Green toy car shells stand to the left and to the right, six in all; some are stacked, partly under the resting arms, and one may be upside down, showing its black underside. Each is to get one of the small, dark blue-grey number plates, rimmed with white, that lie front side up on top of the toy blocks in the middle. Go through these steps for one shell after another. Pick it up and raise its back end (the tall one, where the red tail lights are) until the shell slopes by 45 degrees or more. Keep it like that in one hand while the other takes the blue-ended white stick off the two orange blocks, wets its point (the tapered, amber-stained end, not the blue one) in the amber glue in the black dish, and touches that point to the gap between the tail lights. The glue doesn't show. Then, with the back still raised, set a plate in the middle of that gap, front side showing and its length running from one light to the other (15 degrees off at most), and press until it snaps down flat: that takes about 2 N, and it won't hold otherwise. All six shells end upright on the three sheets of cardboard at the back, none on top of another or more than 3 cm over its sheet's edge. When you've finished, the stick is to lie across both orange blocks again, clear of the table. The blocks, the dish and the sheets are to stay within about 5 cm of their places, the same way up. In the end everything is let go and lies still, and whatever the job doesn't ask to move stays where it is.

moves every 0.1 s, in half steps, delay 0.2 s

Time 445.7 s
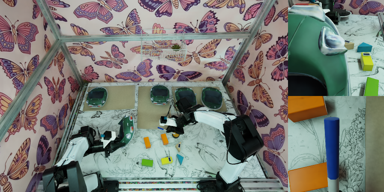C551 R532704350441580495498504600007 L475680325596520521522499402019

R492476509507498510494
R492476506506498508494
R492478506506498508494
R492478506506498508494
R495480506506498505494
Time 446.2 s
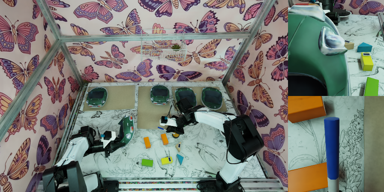C551 R532704351439579496497503600007 L475680325596520521522499402019

R496484505505500504494
R498490504
R500496503
hold
hold
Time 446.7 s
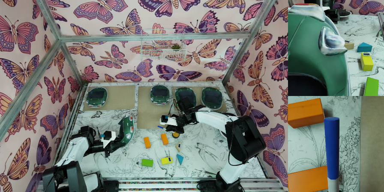C551 R531701351436577497497500600007 L475680325596520521522499402019

hold
R501506502
R501510502
R501514502
R502520499
R502526496
R504530495
R502532493
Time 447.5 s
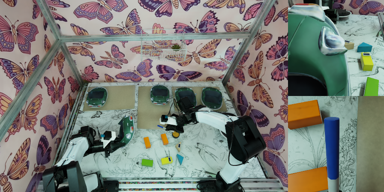C551 R531701352436577499497498600007 L475680325596520521522499402019

R502536493495500496494
R504534492493500498494
R504532492492500496494
R504528492492500496494
R506528491492500496494
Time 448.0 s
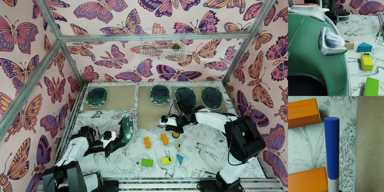C551 R531703353435576500497497600007 L475680325596520521522499402019

R504526492493500498494
R504526492493500498494
R504522492493500498494
R502514493
R502514493
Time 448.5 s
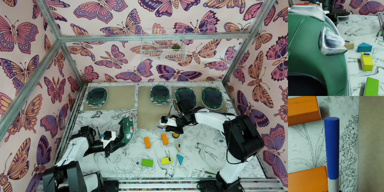C551 R531704352436576499497499600007 L475680325596520521522499402019

R502512493
R502512493
R502512493
R502512493
R504512495
R504512495
R505512494
R505510494
R506510495
R506510495
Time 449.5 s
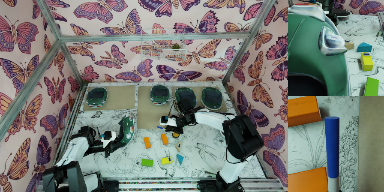C551 R531705352435576499497499600007 L475680325596520521522499402019

R505510494
R505510494
R505498494
R506486495
R504466495
R502446496
R486422491503504498494
R467400493508506501494
R465402497512506503494
R455396494515510506494
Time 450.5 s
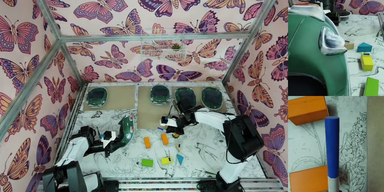C551 R531703349437577494497504600007 L475680325596520521522499402019

R453400488513514507494
R445396481514516509494
R442390477515516513494 L510506493500508500490
R444386480515520516494 L521514484500514500490
R447388480513520517494 L529520478497520500490
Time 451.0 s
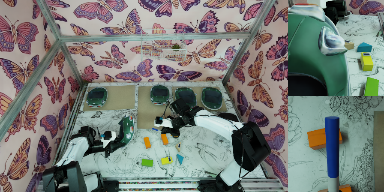C551 R521691342436577497498502600007 L475680325596520521521500402019

R449388476511520521494 L529524475497520500490
R452386474510520523494 L529526475500520500490
R456386476511520524494 L526526478503518500490
R467400487511518521494 L519520485503514500490
R473408491510518523494 L514516489503510500490
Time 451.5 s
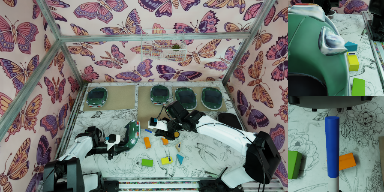C551 R512680334432573501503501600007 L481683319598520507508498400019

R478414494509516521494 L513516490503510500490
R478414491509514521494 L513516487500510500490
R481416492510512520494 L510514490500508500490
R484420495512510519494 L508512491500506500490
R486422498513510520494 L508510494
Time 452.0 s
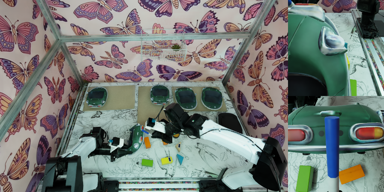C551 R508674329429570504509503600007 L484685316598520499499499400019

R486422501513510520494 L506510495500504500490
R486422501513508520494 L506508495500504500490
R486424498512508519494 L505506496500504500490
R487426500512508519494 L505508496
R490426503515508519494 L503508498
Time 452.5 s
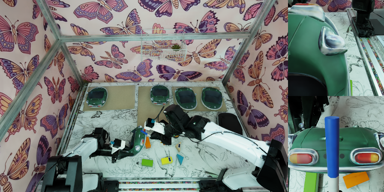C551 R507671326427568505511505599007 L486686314598520495495499400019

R490428507515508519494 L503508500
R493432510515506519494 L501504502
R493436510513506517494 L500504503
R494436509515506516494
R494438509514504515494
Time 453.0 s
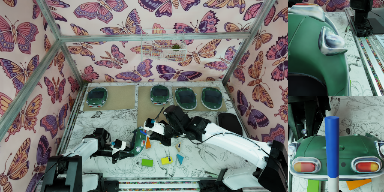C551 R506669325426567506512505599007 L486687314598520494494500400019

R495442506511504514494
R493456508509502511494
R494474505505502506494
R495490504
hold
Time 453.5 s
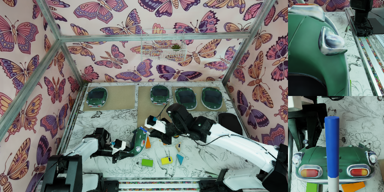C551 R506662326422562511514501599007 L486687314598520494494500400019

hold
hold
hold
hold
hold
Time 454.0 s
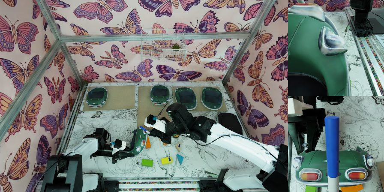C551 R505661327422561511514500599007 L486688314598520494494499400019

R490482500503498513494
R478462501503498528494
R470446500505498539494
R468440497504496545494
R462448496503496540494
R456454498502496536494
R456472498501496524494
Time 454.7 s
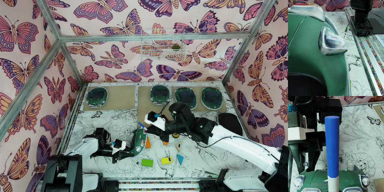C551 R501654328413547514515499599007 L486688314598520494494499400019

R460492498498496514494
R467510500496498505494
R474510502
R481504505
R482502506
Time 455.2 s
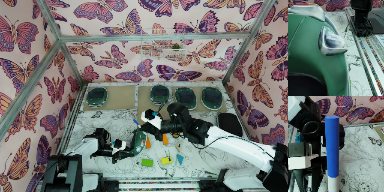C551 R494649327407536513513500599007 L486688314598520494494499400019

R480504507
R479510506
R483510508
R488508507
R492504506
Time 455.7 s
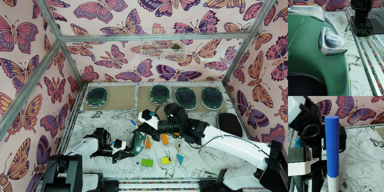C551 R491649327407535512513500599007 L486688314598520494494499400019

R494502505
R495502504
R495502504
R495504504
R497502502
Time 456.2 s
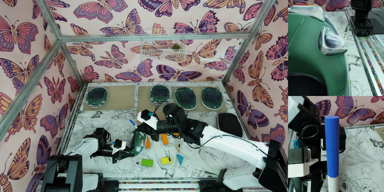C551 R490650328407535513513500599007 L486688314598520494494499400019

hold
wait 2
R498506501
R498512501
R498514501
R497520500
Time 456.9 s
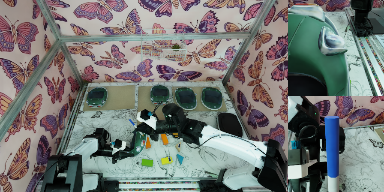C551 R490650328407535513514500599007 L486688314598520494494499400019

R497528500
R499530498
R502530499
R503530498496500495494
R505528496496500495494
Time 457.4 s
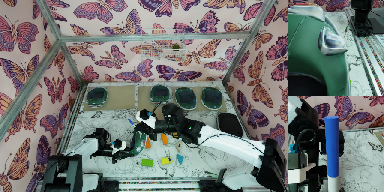C551 R488650329406533513514499599007 L486688314598520494494499400019

R505528496495500494494
R505530496495500494494
R505524496496500495494
R503518498
R502510499
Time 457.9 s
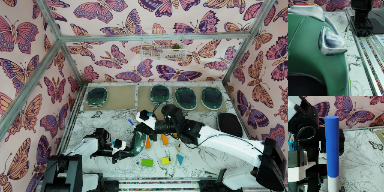C551 R489651329407533513514499599007 L486688314598520494494499400019

R502508499
R502508499
R502506499
R502506499 L501496502
R502506499 L501496502
R502506499
R502506499 L501496502
R502504499 L501496502
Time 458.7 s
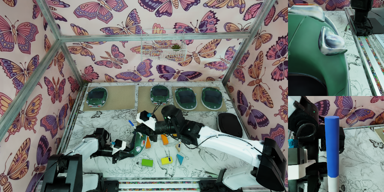C551 R489652329407534513514499599007 L486688314598520494494498400019

R502504499
R502504499
R502504499
R502504499
R502504499
